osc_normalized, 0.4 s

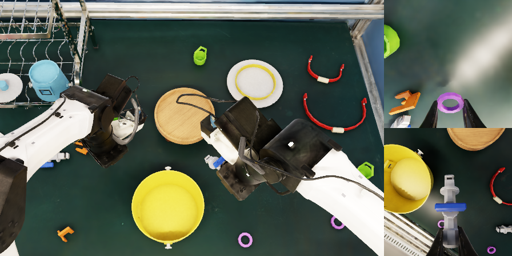R 217 -117 191, 19 17 -97, 65 -76 0, 19. L 314 154 46, 0 0 -100, -75 -66 0, 31. Camera -4 4 866, 43 -6 -90, -3 -100 5

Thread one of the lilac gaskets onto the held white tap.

[0.031, 0.037, -0.030, 0.126, -0.052, 0.056, 0.87, -0.018, -0.061, 0.046, -0.126, 0.073, 0.072, 0.63]
